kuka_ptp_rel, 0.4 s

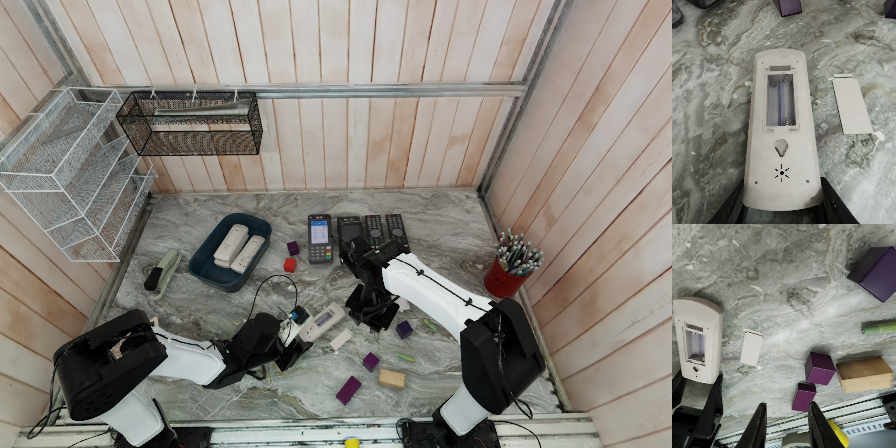R joints 34 90 69 -68 -7 66, 216 -137 105, -7 11 -99, -54 -84 -6, 30. L joints -51 95 24 32 0 0, 228 17 13, 48 -61 -63, -79 -61 0, 49. Camera -138 -68 891, 64 -1 -77, -2 -100 -1

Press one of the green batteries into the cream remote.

R: PTP_REL {A1 -1.18, A2 -2.07, A3 -1.55, A4 -0.39, A5 0.69, A6 -36.00}
R: GRIP(29.8)
L: GRIP(41.7)
